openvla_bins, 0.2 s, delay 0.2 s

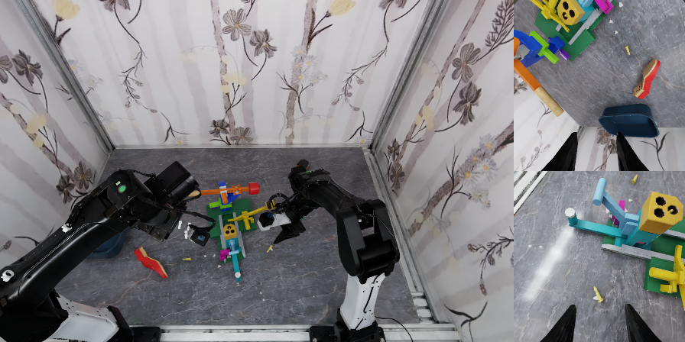R 52 196 875, -57 69 44, -44 -71 55, 44. L -217 122 708, -7 28 96, -48 83 -28, 34. Camera 903, 0 -64 -77

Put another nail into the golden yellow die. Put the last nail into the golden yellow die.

125 129 125 141 133 104 122 120 144 134 109 130 108 126
